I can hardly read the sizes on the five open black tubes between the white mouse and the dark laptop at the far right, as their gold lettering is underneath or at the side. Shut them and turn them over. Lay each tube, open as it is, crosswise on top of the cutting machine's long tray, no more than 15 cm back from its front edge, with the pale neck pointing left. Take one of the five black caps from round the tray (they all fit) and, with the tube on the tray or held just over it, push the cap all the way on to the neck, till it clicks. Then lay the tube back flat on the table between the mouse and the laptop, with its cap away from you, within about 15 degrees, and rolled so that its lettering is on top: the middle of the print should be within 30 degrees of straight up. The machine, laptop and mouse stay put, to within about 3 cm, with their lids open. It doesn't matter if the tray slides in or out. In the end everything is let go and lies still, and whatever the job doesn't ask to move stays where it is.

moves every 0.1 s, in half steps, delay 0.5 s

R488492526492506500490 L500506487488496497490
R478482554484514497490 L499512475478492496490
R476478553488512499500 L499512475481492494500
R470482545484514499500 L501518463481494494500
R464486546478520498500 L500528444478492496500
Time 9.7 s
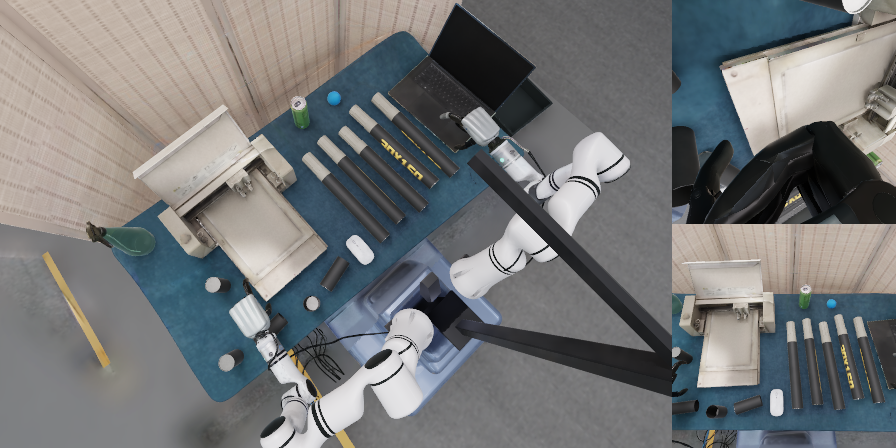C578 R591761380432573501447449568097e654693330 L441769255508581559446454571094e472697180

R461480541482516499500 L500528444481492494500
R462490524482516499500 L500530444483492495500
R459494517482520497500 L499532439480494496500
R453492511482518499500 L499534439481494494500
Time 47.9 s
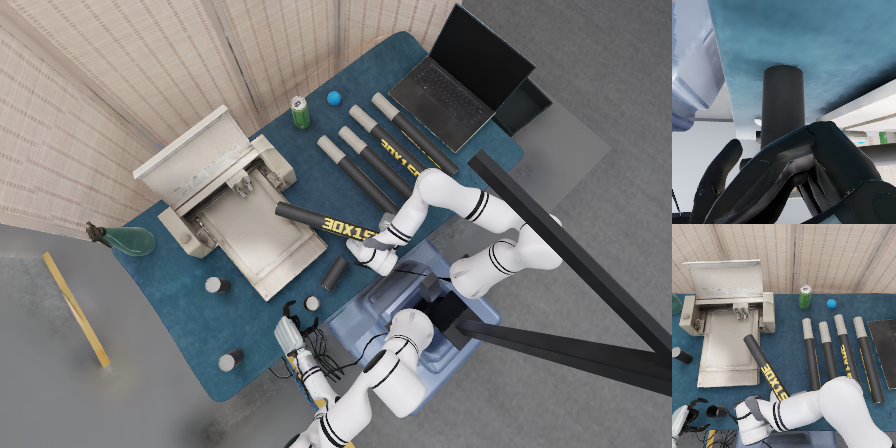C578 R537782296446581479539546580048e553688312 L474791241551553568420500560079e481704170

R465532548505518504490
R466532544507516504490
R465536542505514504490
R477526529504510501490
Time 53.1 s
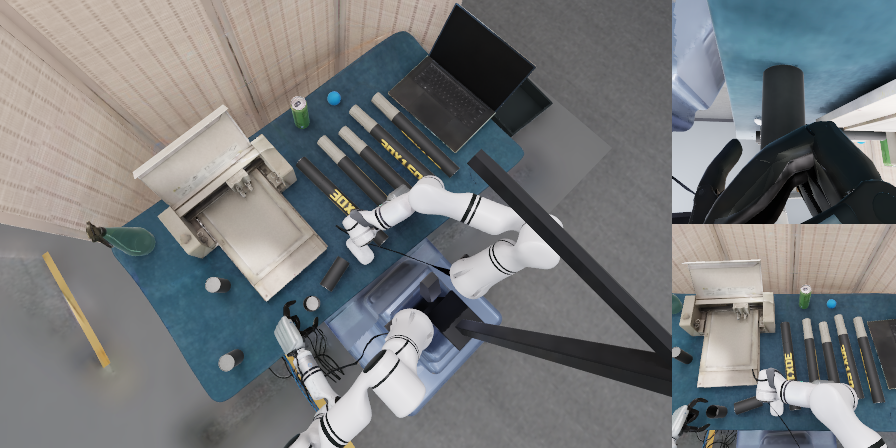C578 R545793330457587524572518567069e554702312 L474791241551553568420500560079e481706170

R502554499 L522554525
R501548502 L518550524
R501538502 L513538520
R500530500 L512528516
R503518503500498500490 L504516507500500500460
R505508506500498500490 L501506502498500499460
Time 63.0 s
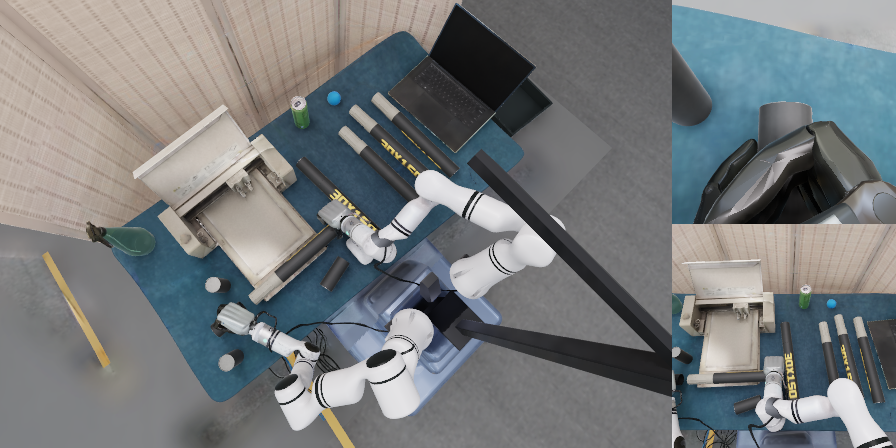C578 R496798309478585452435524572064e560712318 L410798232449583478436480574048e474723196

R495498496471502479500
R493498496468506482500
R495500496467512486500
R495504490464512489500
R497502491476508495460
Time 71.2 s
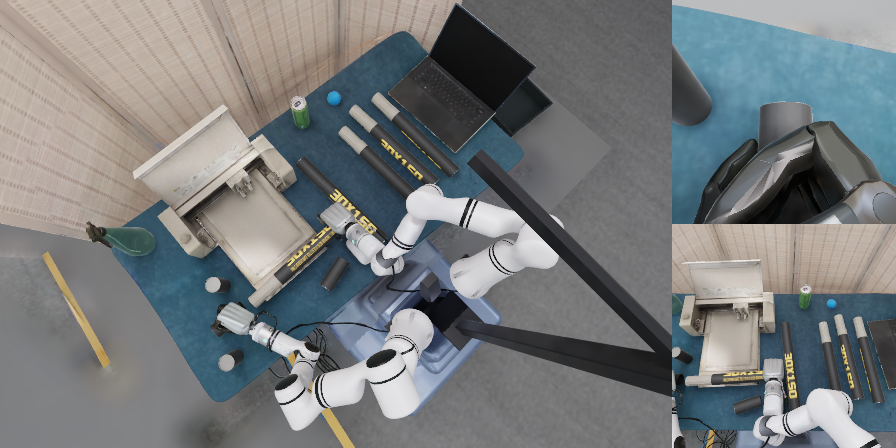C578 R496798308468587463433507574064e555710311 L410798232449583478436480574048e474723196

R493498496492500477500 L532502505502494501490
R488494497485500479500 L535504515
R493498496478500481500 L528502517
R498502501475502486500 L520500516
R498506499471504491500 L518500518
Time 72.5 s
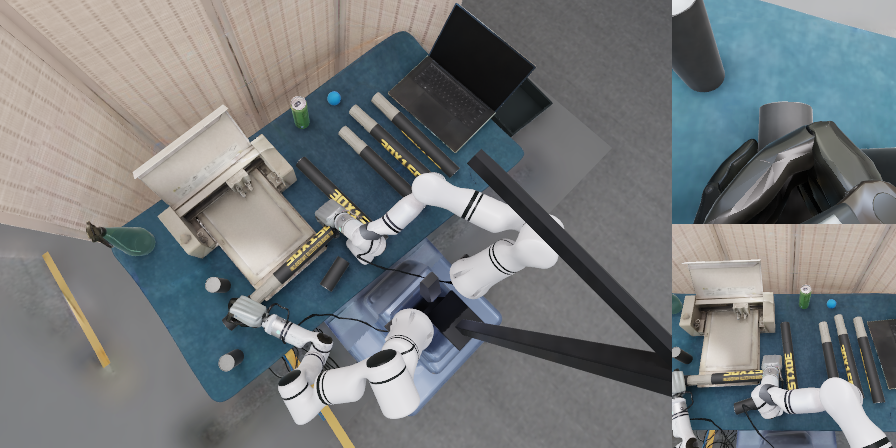C578 R495799308487582445437536569047e556703317 L420798238449583477434479572048e476727198

R500496500 L539500537
L534500533
L534500533
L535502536
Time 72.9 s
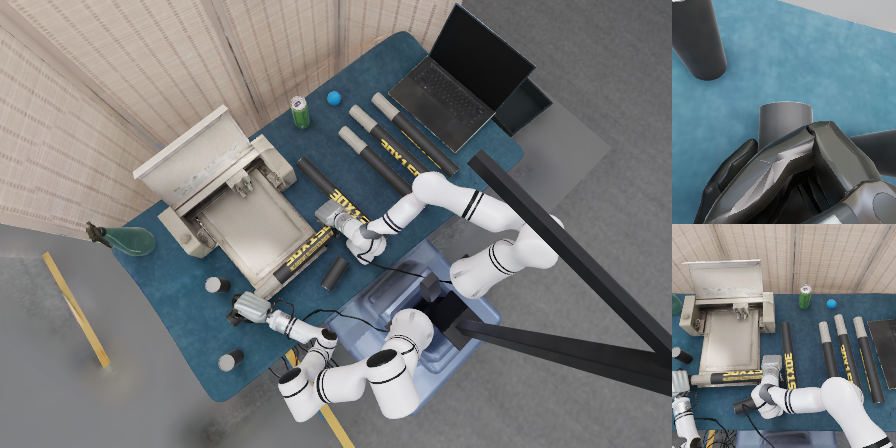C578 R495797308487582445437536569047e556702317 L424796242448582476434479572048e476728200

L527500527
L525500522
L520500518
L516500515
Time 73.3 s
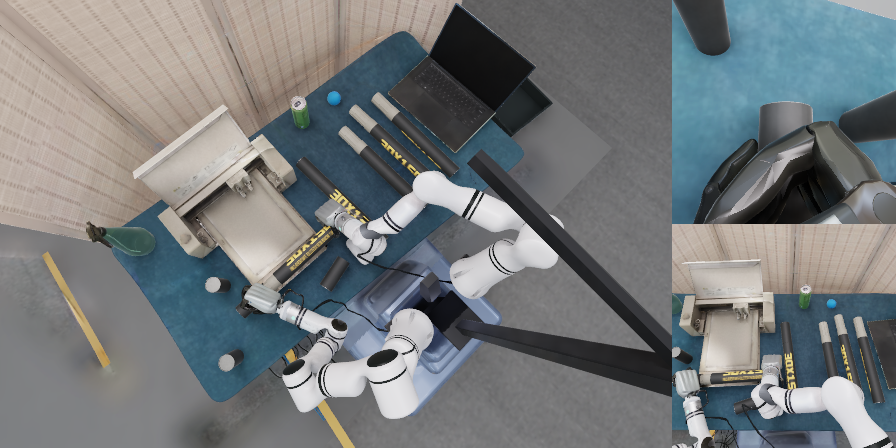C578 R495797308487583445437536569047e556702317 L433796250449583477434479572048e478732204

L514500515
L516500517
L511500512
L512502516
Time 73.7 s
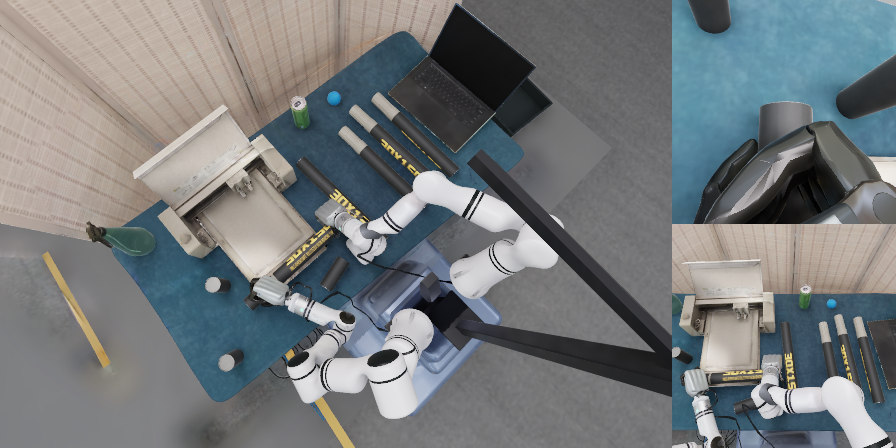C578 R495797308487583445437536569047e556702317 L437796254449583477434479572048e480734207

R497500497 L515502519
R495498494 L519502520
R496498493 L515504519
R494498492 L511504518501504496490
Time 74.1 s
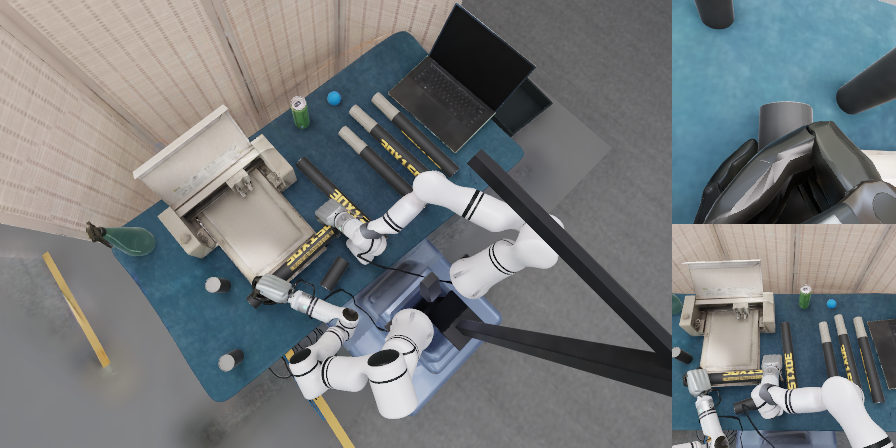C578 R496797308487583445437536569047e557702317 L438796255448582476433479571048e481735209

R493498489 L510504515501504496490
R493500489 L510504515503504497490
R493500489 L510504515503506497490
R493498489 L510504515503506497490
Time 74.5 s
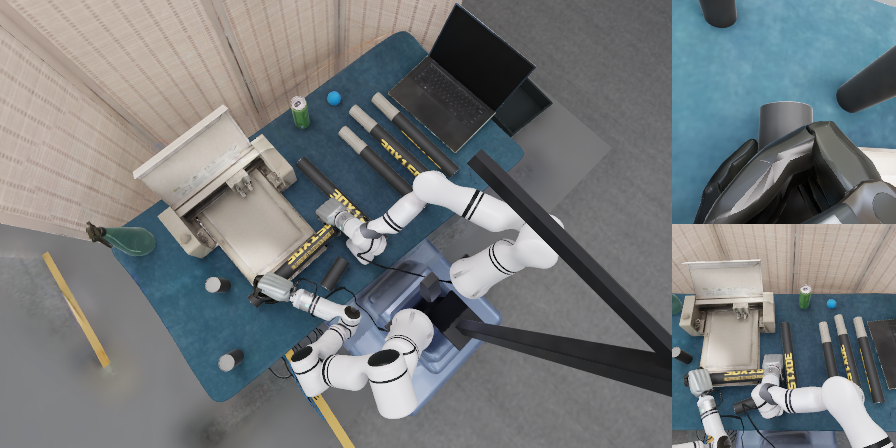C578 R496797310487583446438536570047e557702317 L439796255448582475433479571048e481736210

R493498489 L510504515503504497490
R493498489 L510506515
R493500488 L511506514503504497490
R493500488 L511504514503504497490
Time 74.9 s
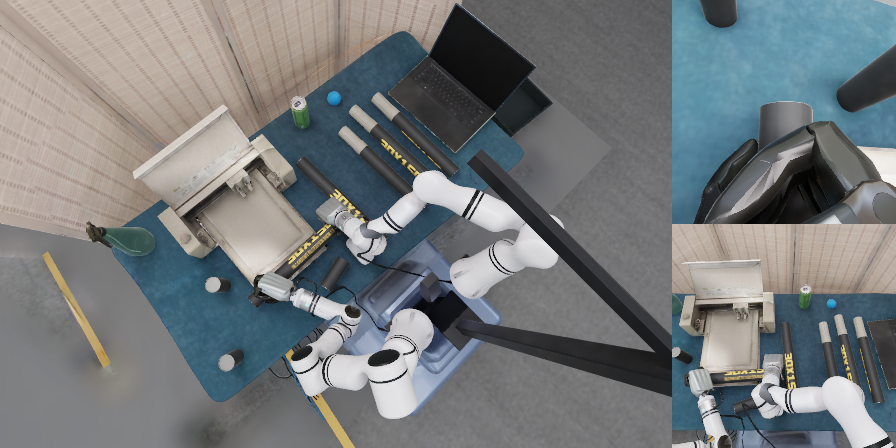C578 R496797310487583446438536570047e557702317 L439795255448582475433479571048e481736210

R493498489 L511504514503504497490
R493498489 L504504507503504497533
R493498489499498504490 L496504501503506497533
R495500488498498506490 L493500496501504498521
R501500498503500505490 L490492485498500499506
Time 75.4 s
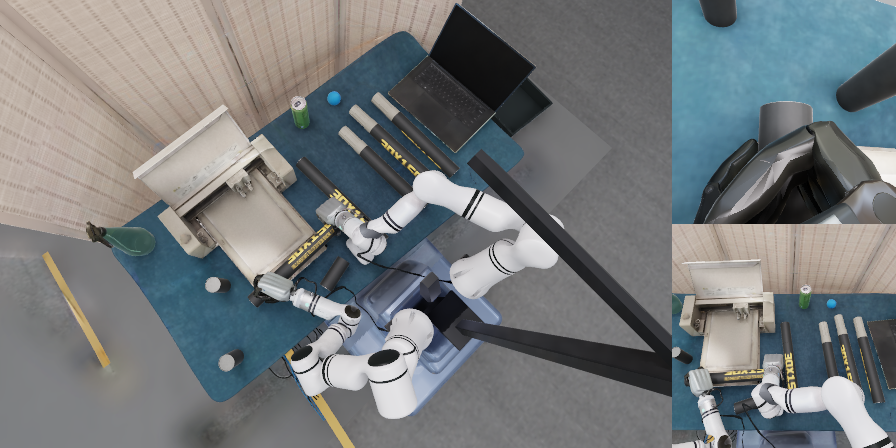C578 R496797310487583446438536570047e557702317 L439795255448582475432479571048e481736210

R501500502503500505490 L484482476
R501498502502500507490 L471472464
L468468453486498511513
L472466448473496519513
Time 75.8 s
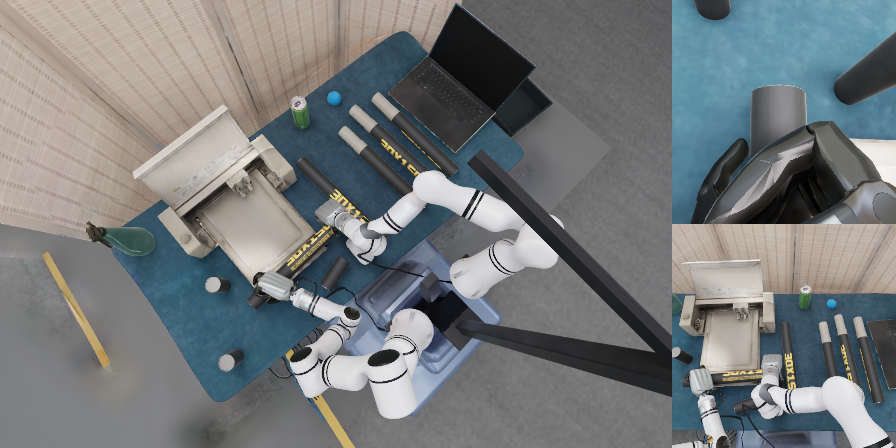C578 R495796308486582445436535569047e557702317 L439796256449583478434479572069e480734208

L480478440469494520507
L481486432468494522500
L490496455480496513500
L492500456482498511500
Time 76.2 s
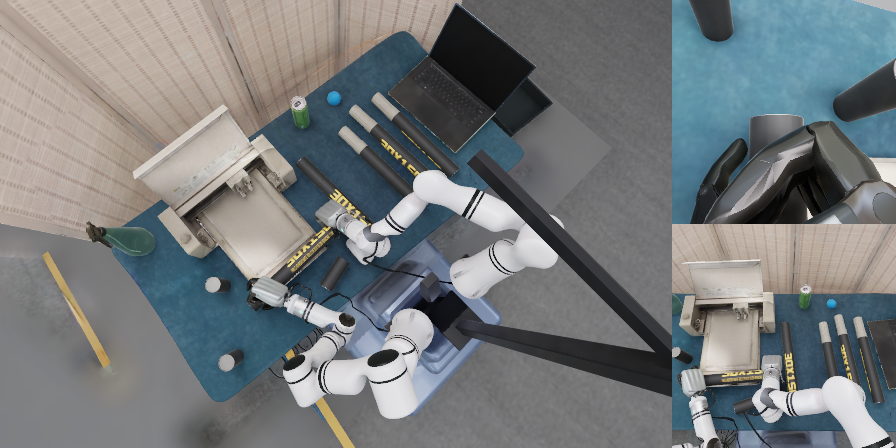C578 R495796308483582446435532569047e557702318 L433790248445579471434481573077e477731205

L490502441475498515500
L493504448480496513500
R500492500501500504490 L492506450479496515500
R500484500502500507490 L489508438473496519500
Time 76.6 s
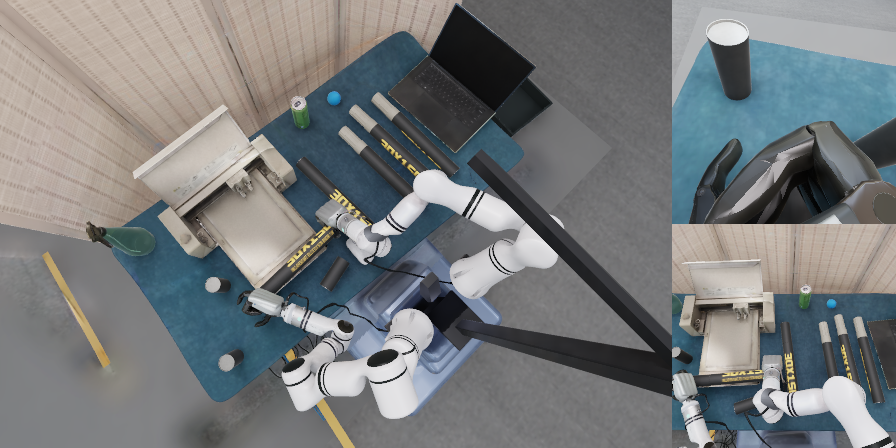C578 R495796308483582446435532569047e557702318 L430787238438566457434486574079e477730203

R500488500 L494508450480496513500e525518478
R500480500501500502490 L493508454480496513500e527520481
R500466500501500504490 L489512447474496517500
R502464501501516504490 L485512445467496521500
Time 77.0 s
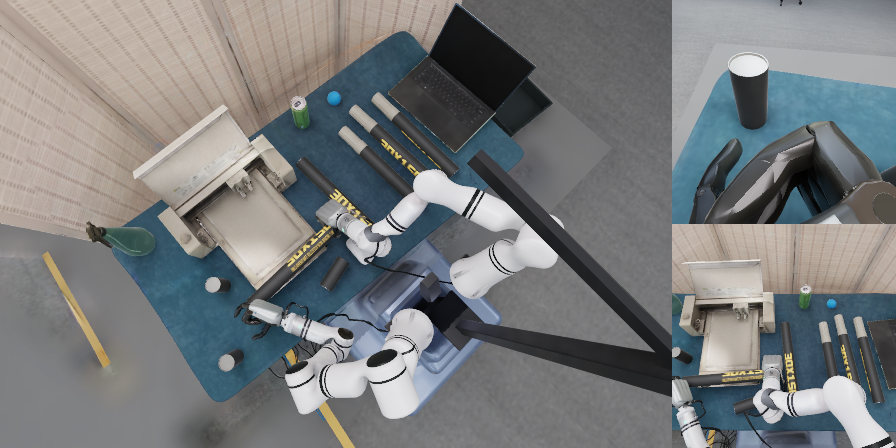C578 R495795308481582446435530570047e557702318 L428788227432550446434491575079e480733201

R504472499501532502490 L484512456465496521500
R515468500500540500490 L490508476480498513500
R520460502501540498490 L498506491495498503500
R527454508501540498490
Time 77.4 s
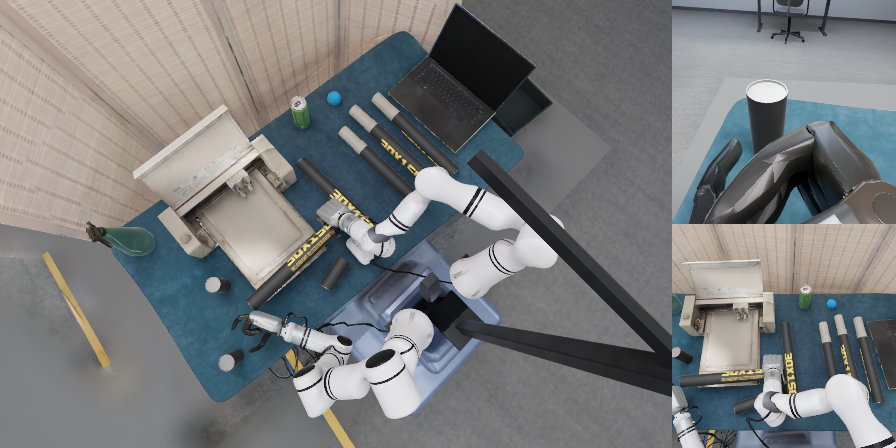C578 R495790309477582448436528572047e557700318 L426789216429531437432496574079e486738199

R531450509500540500490
R538450513502540501490
R542452513502538501490
R549458512501538498490
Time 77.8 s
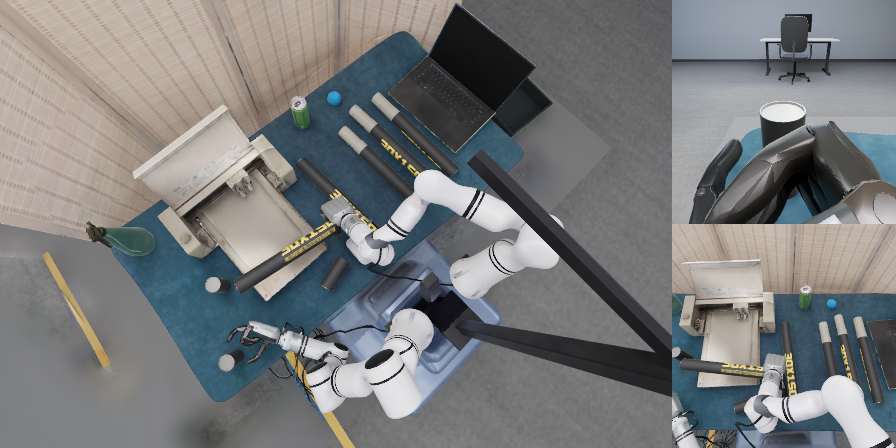C578 R498784309465582455455527585047e555697316 L424790212428517433432500573079e491742200

R550460515501538498490
R552470515501540498490
R554476516501540498490
R556488516501538498490e501480504
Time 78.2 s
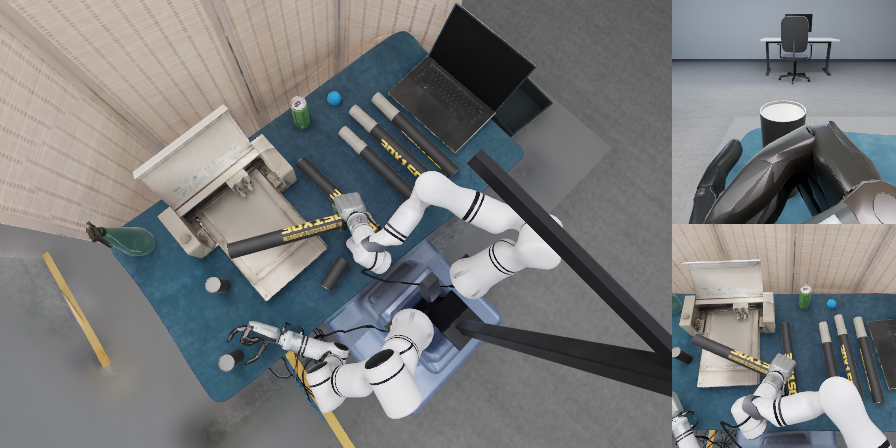C578 R505774312453582468481526595047e553694313 L424790212428518432431500573079e491742200

R557496519501538498490e502478507
R559506520501538498490
R559514520501540498490
R559528518499540498490
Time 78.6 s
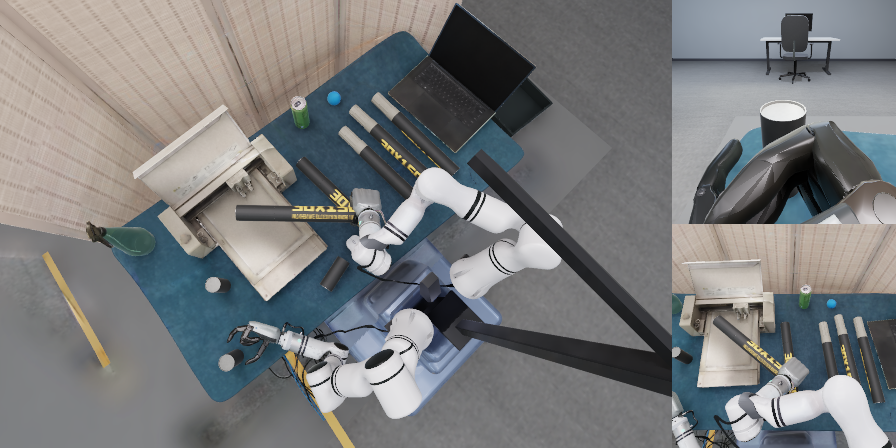C578 R516768315446583483509526596047e553692314 L424790212428518432431500573079e491742200

R554536514499538498490e505502506
R552546515499538498490e501502502
R547550516501540498490
R544558513501534498490
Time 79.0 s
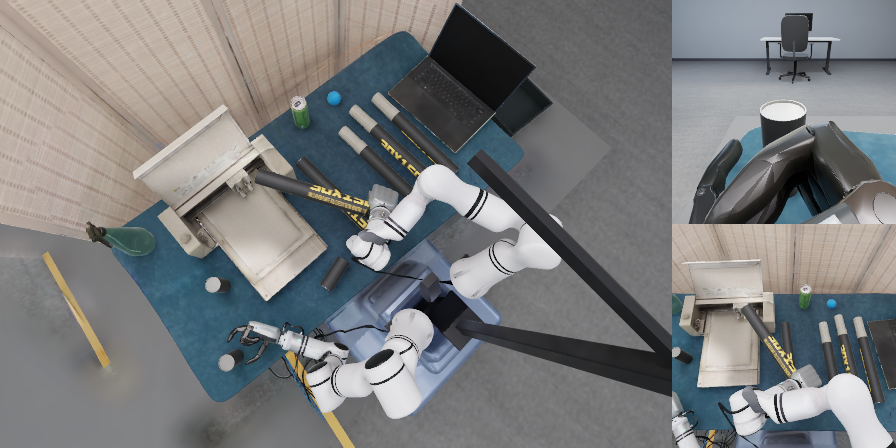C578 R527768320443582500536525590047e554691315 L424790212428518432431500573079e491742200

R541562510499526498490
R527546508499516498490
R522548509501508498490e501514498
R522558509e502520499
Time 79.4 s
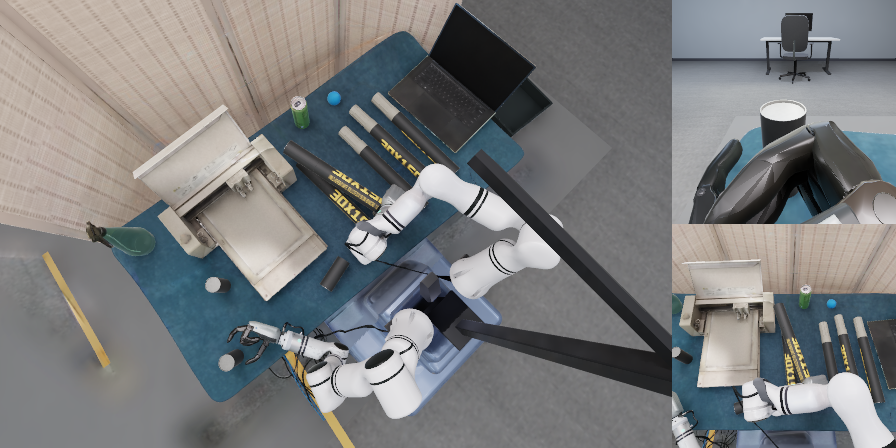C578 R538778324446582518562525574047e556695317 L424790212428518432431500573079e491742200

R520548502
R512542501
R507542504
R508534502
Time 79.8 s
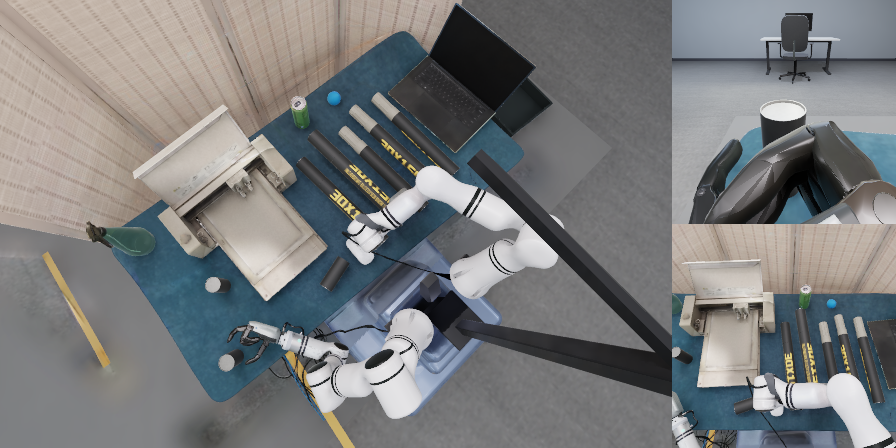C578 R543788326449583523570524567047e557701318 L424790212428518432431500573079e491742200

R504526501
R500524500
R501524498
R500518500
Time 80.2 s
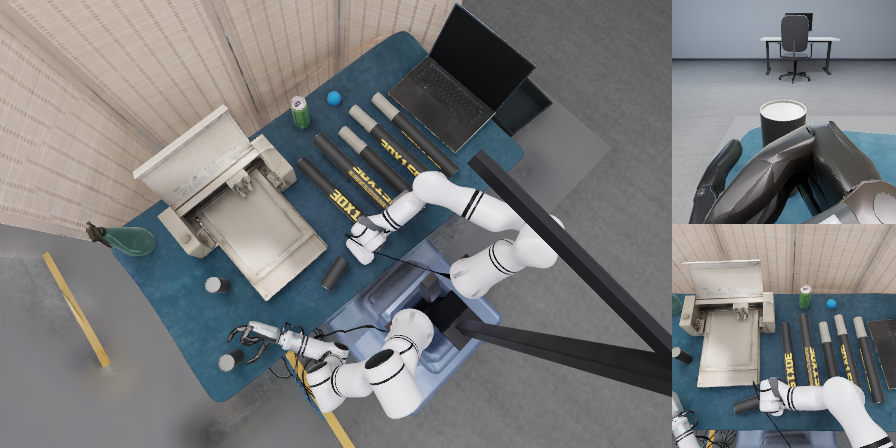C578 R546797327449583523570524567047e557705317 L424790212428518432431500573079e491742200

R500510500
R500510500498500499490
R500514500
R500516500499500498490
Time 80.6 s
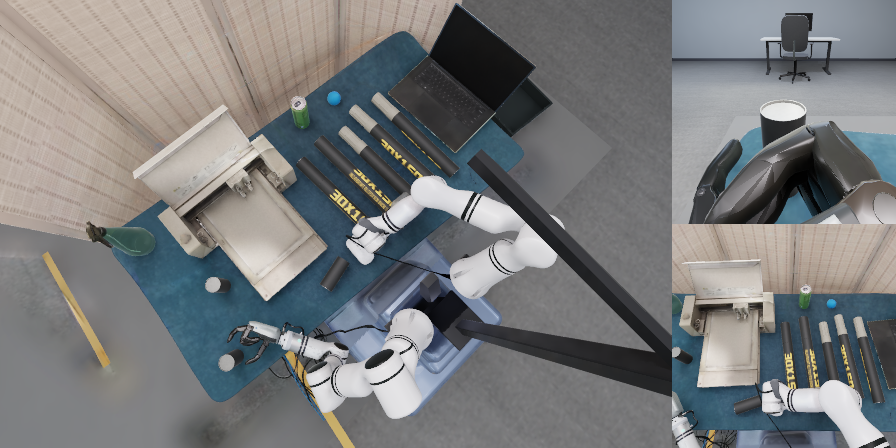C578 R547803327449583523570524567047e558709316 L424790212428518432431500573079e491742200

R500510500e493498489
R500506500e493494494
R500506500498498499490
R500504500
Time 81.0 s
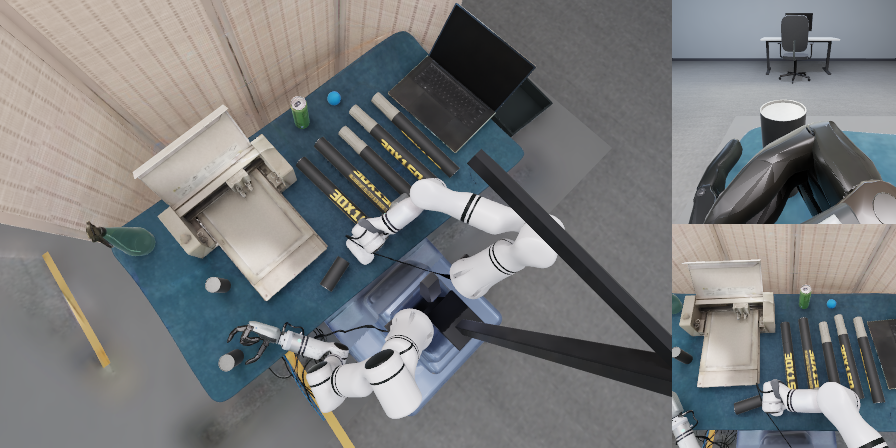C578 R547805327450584522570524567047e558710315 L424790212428518432431500573079e491742200

hold
hold
hold
R501502498500500500527
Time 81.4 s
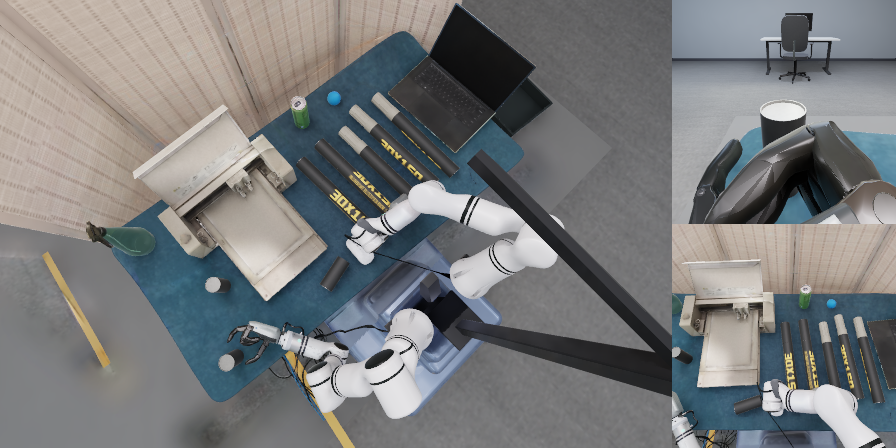C578 R547806327450584522570524567047e557711314 L424790212428518432431500573079e491742200

R500502500500502500527
R500502500497502497517
R502502499495500494506
R501484496
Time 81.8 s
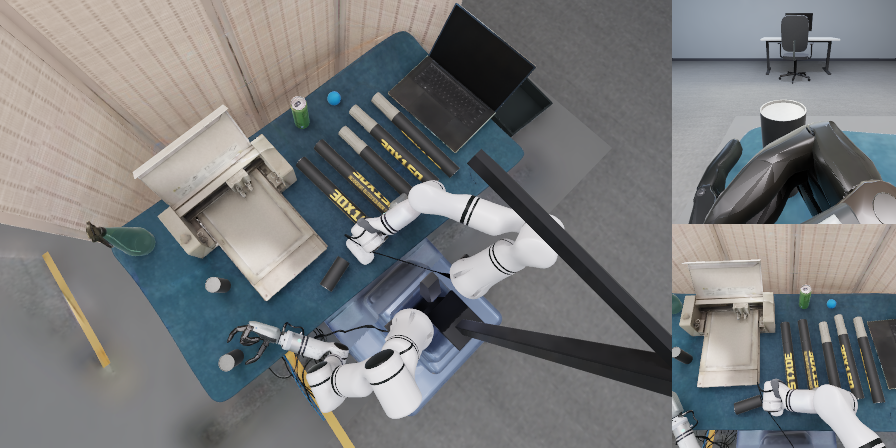C578 R547806327450584521570524567048e557711314 L424790212428518432431500573079e491742200

R501468496
R500446500
R500436500
R520446516505500491500
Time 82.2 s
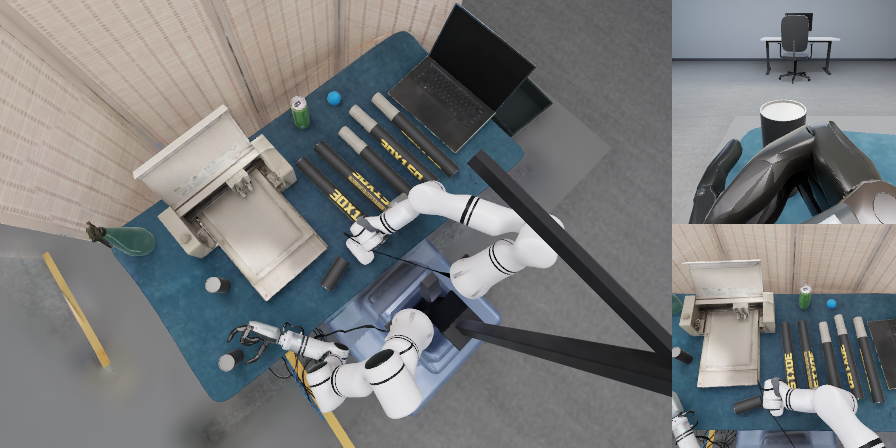C578 R547807327452585520571524567062e557710314 L424790212428518432431500573079e491742200

R541460531513500485500
R536476525512500487500
R538488526508500488500
R543494530507500490500
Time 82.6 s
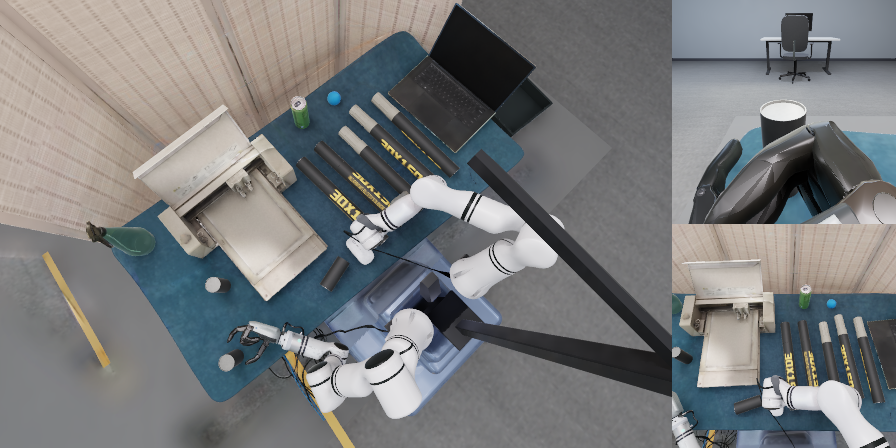C578 R547797327452585520571524567062e557706316 L424790212428518432431500573079e491742200

R545494532507500490500
R534496527507498492500e502492507
R525500520506500493500e497498497
R519504514506500493500
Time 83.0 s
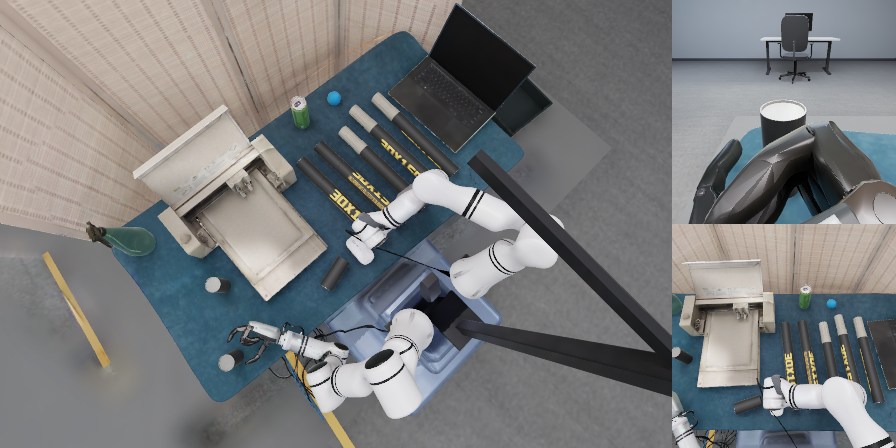C578 R554792332459587526572513568062e558702319 L424790212428518432431500573079e491742200

R516506511506500493500
R514506510504500493500
R512504510504500495500
R512504510504500495500
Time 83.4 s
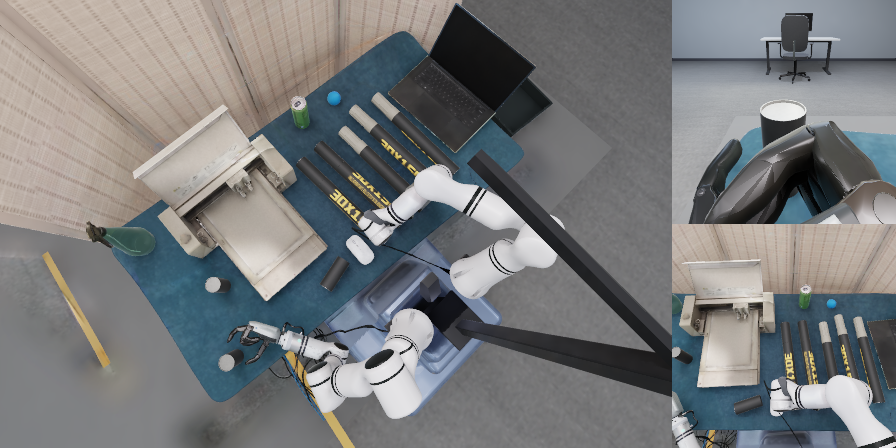C578 R562792338465588532572504569062e559703320 L424790212428518432431500573079e491742200

R512504510504500495500
R510502509504500495500
R507500504
hold
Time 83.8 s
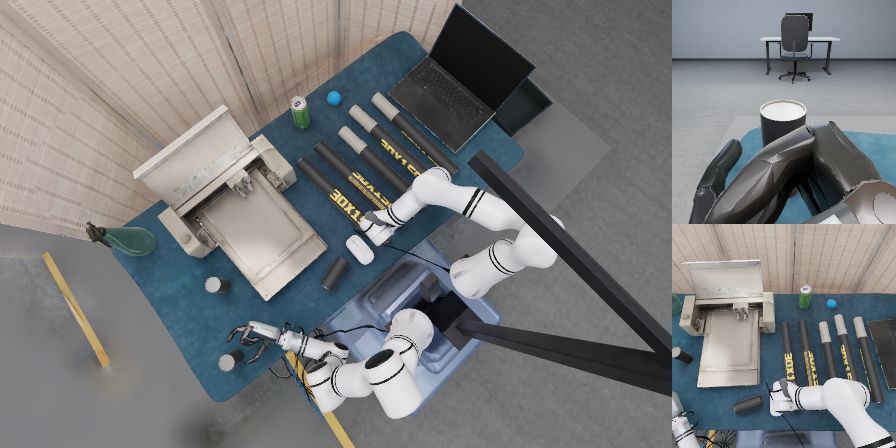C578 R564793340467588534572500569062e558704319 L424790212428518432431500573079e491742200

hold
hold
R500524500 L498508499
R500548500 L497516497
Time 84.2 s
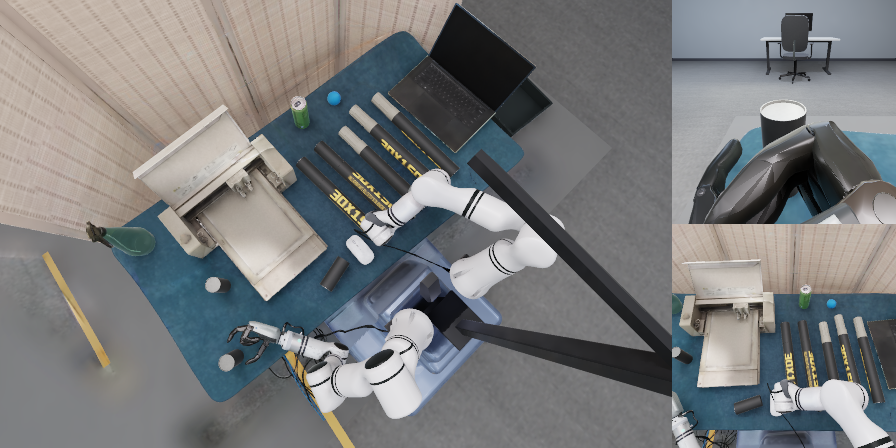C578 R566793341470588536572497569062e559707318 L424790212428518432431500573079e491742200

R500556500 L481514480
R499550502 L464512466
R500540500 L464506466
R500530500 L474504476
R500514500500500500490 L487502488498502501460
R500504500500500500490 L497498497498502501460
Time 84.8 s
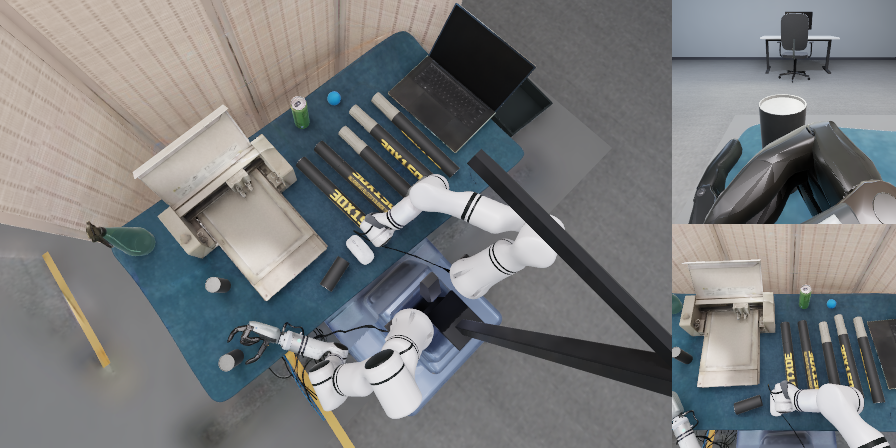C578 R566800341470588536572496569062e559712316 L423793211429519433431500573079e493743200

L501500502498500501466
L499500502500500500482
L499500502500500500482
L499500502500500500482
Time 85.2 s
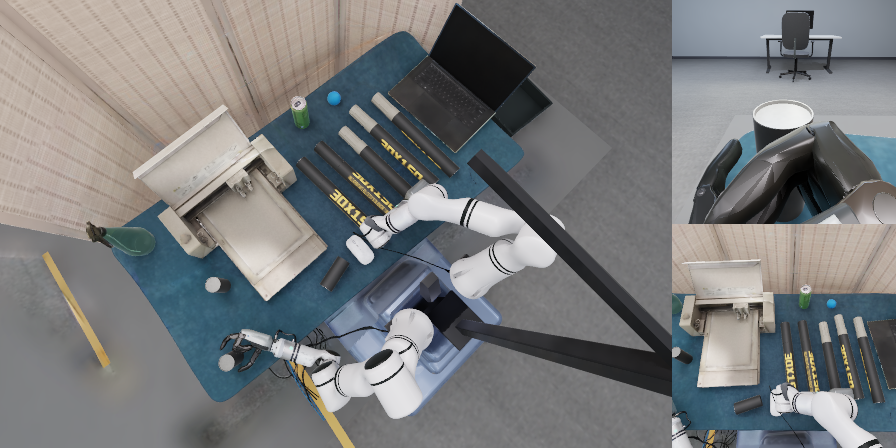C578 R566807341470588536572496569062e559717312 L417794205429518432431500573062e494744199

R500500500500500500468
R500500500500500500468
R500500500500500500481
R500500500500500500481
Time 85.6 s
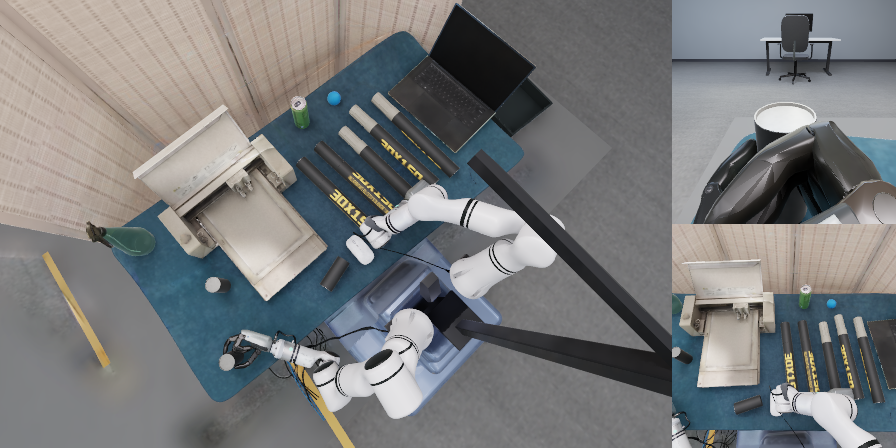C578 R566807341470588536572496569059e559717312 L417794205428517432431500573047e495744199

R500500500500500500481
hold
hold
R500488500503500503490 L500490500
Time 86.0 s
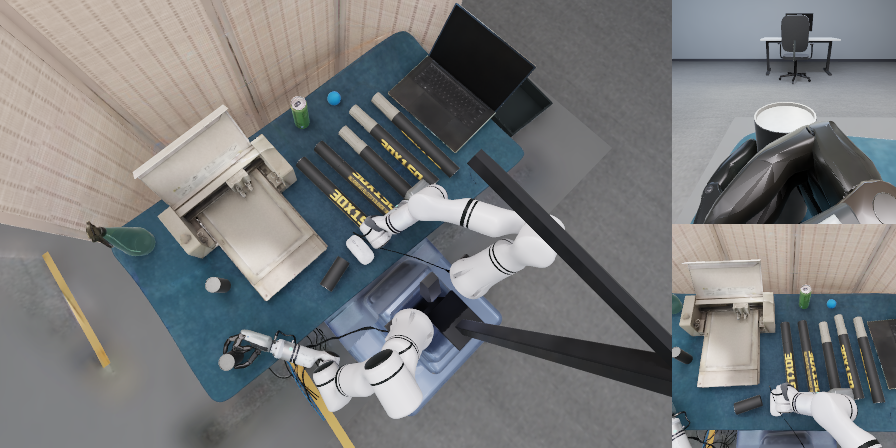C578 R566806341470588537572496569047e559716313 L417794206428517432431500573047e493743199

R500476500507500506490 L500480500
R500454500505500506490 L499464498
R498438499 L497454497
R498426501 L496446499
R498424499 L496442499
R500454500e494458507 L496462499
R498484501e493482496 L499484498
L501496498
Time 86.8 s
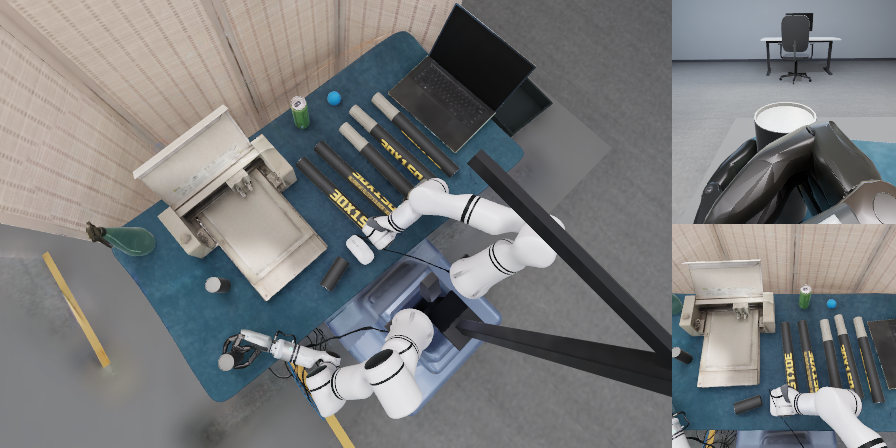C578 R567799341467586538572497569047e559711316 L417789206429518432431501573047e489739197

L501496498
L499496498
L499496498
hold
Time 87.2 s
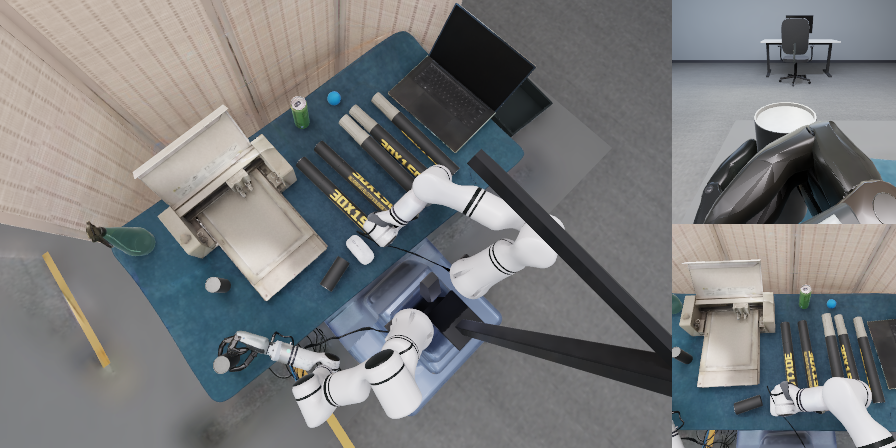C578 R566790341467586538572497569047e558702320 L417782206429518432431500573047e483734194

hold
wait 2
R499498498496486505490 L499494502510500488490
R497494497491470510490 L499490504522502475490
R493494496486464511490 L491488510527502471490
